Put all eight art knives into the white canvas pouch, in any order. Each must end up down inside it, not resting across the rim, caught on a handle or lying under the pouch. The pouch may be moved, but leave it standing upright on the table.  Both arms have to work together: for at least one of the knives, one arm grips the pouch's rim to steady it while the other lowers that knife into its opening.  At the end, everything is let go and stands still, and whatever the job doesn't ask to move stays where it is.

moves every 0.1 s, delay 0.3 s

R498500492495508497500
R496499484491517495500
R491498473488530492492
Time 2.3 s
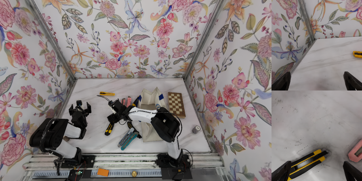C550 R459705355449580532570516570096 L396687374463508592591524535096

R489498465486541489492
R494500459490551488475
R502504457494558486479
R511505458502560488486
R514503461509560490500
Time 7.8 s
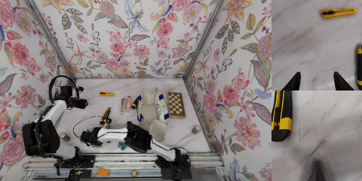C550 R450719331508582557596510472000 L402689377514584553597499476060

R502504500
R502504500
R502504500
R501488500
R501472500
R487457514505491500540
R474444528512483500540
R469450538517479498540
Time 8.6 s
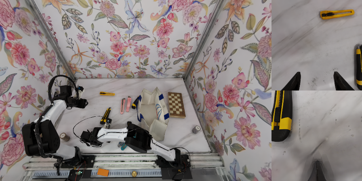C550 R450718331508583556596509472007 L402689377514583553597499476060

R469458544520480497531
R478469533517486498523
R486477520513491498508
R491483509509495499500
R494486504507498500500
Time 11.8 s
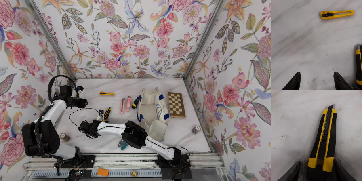C550 R436718352497569572599511494062 L402688377514583553597499476060

R503509500498500499460
R503509500498500499460
R503509499
R504509499497500499490
R504509499497500499490
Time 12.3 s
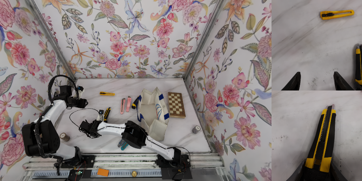C550 R436718353497568573599511494044 L402688377514583554597499476060

R503509498497500499490
R503509498497500499490
R504509498497500499490
R504509498497500499490
R504509498496500499490
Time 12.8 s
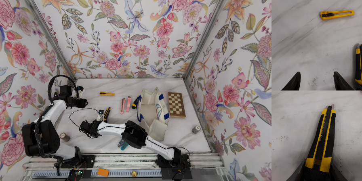C550 R436718353497568573599511494044 L402688377514583554597499476060

R504509498496500498490
R504509498496500498490
R504509498496500498490
R504509498496500498490
R504508499497500498490
R503494498497500498490
R503480498497500498490
R513457491499497493490
R522436484502493489490
R536415480504488487490
R547394480505485487490
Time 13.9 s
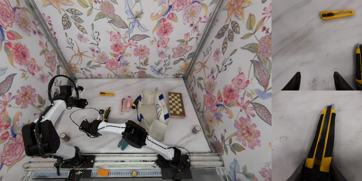C550 R439718352500572570600506494044 L402688377514583554597499476060

R551384484504483493490
R553386489503483497490
R559399493499485500490
R564410497497486502490
R567417497497488506490
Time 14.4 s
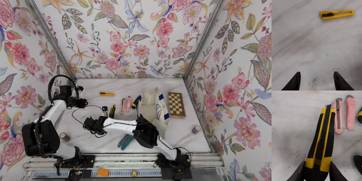C550 R457693345501574567599490510043 L402688377514583554597499476060

R569420494498488509490
R569423489501488510490
R571428488504489511490
R576440487508491508490
R581449487512492505490
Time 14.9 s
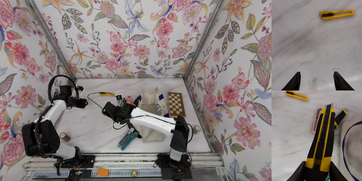C550 R485667344489580559597497522043 L402688377514583554597499476060

R579462489513496502490
R576469491514498501490
R558476493512500501490
R543479495510500501490
R521480497508499501490
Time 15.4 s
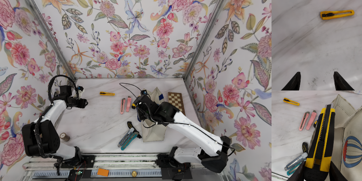C550 R521654340484575564597500525043 L402688377514583554597499476060

R508481500508498502490
R502481500508498503490
R501480501508498504490
R501479501508499504490
R501479501509500504490
